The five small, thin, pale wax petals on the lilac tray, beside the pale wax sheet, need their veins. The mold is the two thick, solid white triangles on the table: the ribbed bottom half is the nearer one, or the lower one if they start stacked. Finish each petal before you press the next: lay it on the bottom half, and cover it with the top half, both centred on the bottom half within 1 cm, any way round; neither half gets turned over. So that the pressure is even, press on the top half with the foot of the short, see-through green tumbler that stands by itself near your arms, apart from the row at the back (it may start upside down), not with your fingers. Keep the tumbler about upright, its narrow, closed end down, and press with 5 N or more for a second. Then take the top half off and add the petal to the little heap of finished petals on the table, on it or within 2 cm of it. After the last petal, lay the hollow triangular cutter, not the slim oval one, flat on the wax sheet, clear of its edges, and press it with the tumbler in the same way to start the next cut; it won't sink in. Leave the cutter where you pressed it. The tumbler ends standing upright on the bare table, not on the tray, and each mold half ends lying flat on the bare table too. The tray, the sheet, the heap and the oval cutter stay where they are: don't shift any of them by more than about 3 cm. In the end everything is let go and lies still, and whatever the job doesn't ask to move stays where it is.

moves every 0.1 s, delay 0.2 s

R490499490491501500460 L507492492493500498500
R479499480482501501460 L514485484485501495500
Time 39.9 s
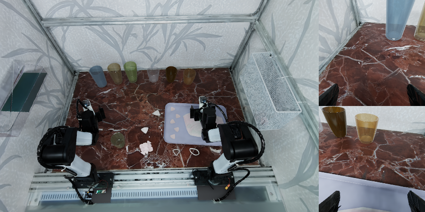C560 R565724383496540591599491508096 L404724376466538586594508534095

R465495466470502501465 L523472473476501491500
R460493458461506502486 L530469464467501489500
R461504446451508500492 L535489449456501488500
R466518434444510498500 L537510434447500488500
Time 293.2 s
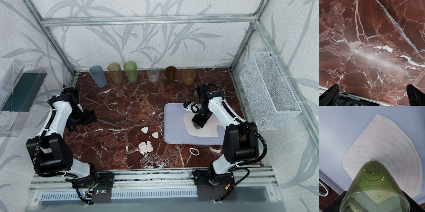C560 R560724356498600505560498580072 L408715344501600499590500544094

R496514497496498502490
R497511497496498502490
R497511496495498501490
R496511495495498502490
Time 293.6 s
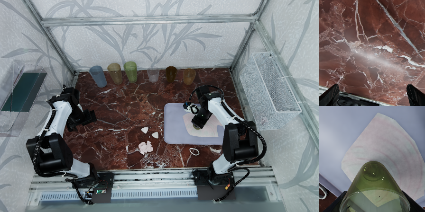C560 R560725356498600505560498580072 L408715344501600499590500544094

R497511495495498502490
R497508496496498501490
R497508496496498501490
R497507496496499501490
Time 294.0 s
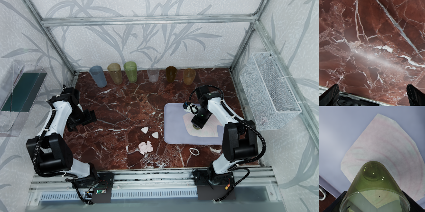C560 R560726356497600504559498581072 L408715344501600499590500544094

R498507496497499501490
R498507496497500501490
R499507496497500501490
R499507496497500501490
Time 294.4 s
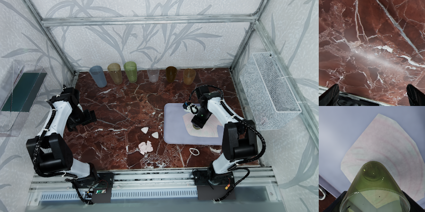C560 R560726356497600504559499581072 L408715344501600499590500544094

R499507496497500501490
R498507496497500501490
R498507496497500501490
R498507496497500501490
R500517489492500500490
R501527483488500499490
R501526483488500499490
R501526483489500499490
R501526482489500500490
R501526482489500500490
R501525482489500499490
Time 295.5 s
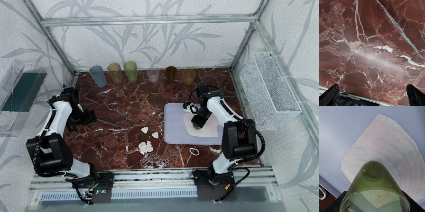C560 R560726356497600503559499581072 L408715344501600499590500544094

R501525481489500499490
R501525482489500499490
R502525482489500499490
R501525482489500499490
R501525482489500500490
R501525482489500500490
R502525482489500499490
R500515488493500500490
R498504493497500501490
R499498494
R498492495498500501490
R499485495
R498479495
R494476493
R489475491
R480479482
R472479475
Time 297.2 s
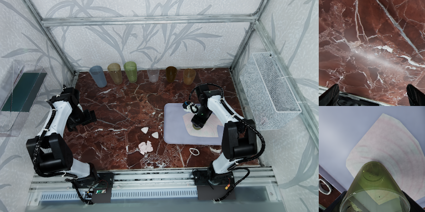C560 R559723354497600499558503582072 L408715344501600499590500544094

R471481474503503500490
R472487470501504500490
R473492469501506500490
R475494472501506500490
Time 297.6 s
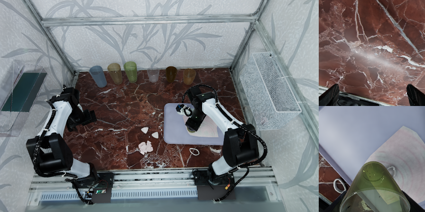C560 R548720347496600500554502584072 L408715344501600499590500544094

R474493472502506500490
R472492474502507500490
R474492476503507500490
R474492476503507500490
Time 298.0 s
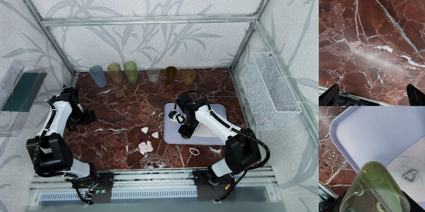C560 R537720336496600498553503585072 L408715344501600499590500544094

R474492476503508500490
R476492478503507500490
R475492478504507500490
R474492478504508500490
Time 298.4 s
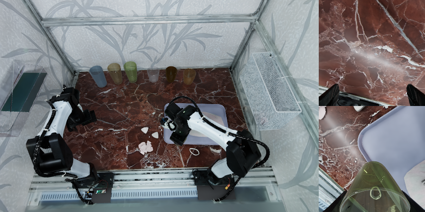C560 R528720328496600497553504585072 L408715344501600499590500544094

R474492480504507500490
R478498486504508500490
R481503492505508500490
R486502500505507501490
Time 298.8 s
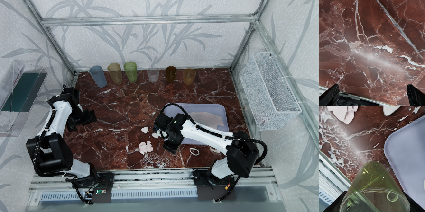C560 R520721318497600496553504585072 L408715344501600499590500544094

R491506504505506501490
R497510507505505501490
R499513507505504500490
R500511507505504500490
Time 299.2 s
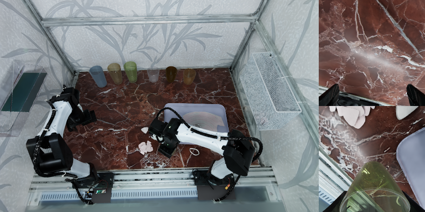C560 R517724316497600497555504583072 L408715344501600499590500544094

R498508509505503501490
R498506509505503501490
R498505508505503501490
R499505508505503500490
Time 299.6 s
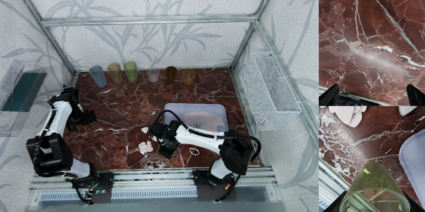C560 R517728316497600497556504583072 L408715344501600499590500544094

R499505508505503500490
R501505507504503500490
R501505507504503500490
R501505507504503500490
R501505506504502500490
R500505506504502500490
R500505506504502500490
R500505506504502500490
R501505507504502500490
R501505507504502500490
R501505507504502500490
R500505506504502500490
R500505506504502500490
R500505506504502499490
R500505506504502500523
R501505506504502500523
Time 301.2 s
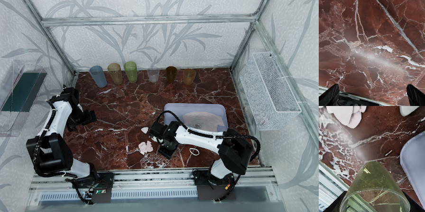C560 R517729316497600497556504582072 L408715344501600499590500544094

R501504507504503499519
R500498507504502500500
R499496505503502500500
R499495504
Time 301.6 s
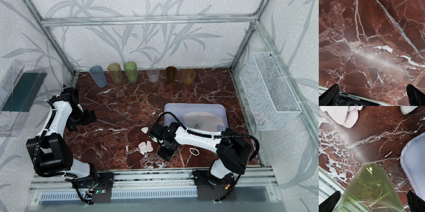C560 R517731317497600499557502582094 L408715344501600499590500544094

R499496502
R499496501
R498496500
R499496500
